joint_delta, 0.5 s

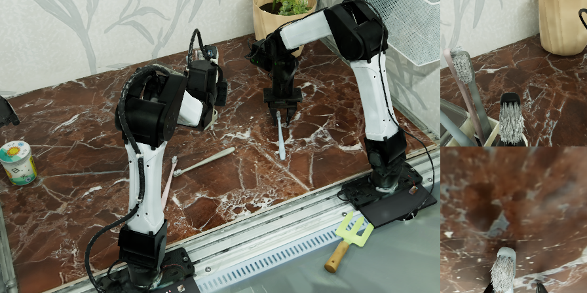R joints 15 118 78 -60 -5 42, 310 -199 14, -18 6 -98, -45 -89 3, 29. L joints -42 107 55 34 -13 1, 401 -28 149, 81 -50 -31, -54 -84 -6, 7. Camera -590 402 968, 65 -30 -70, -42 -91 0

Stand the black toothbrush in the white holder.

R497507496501485489501 L498506496509494503493
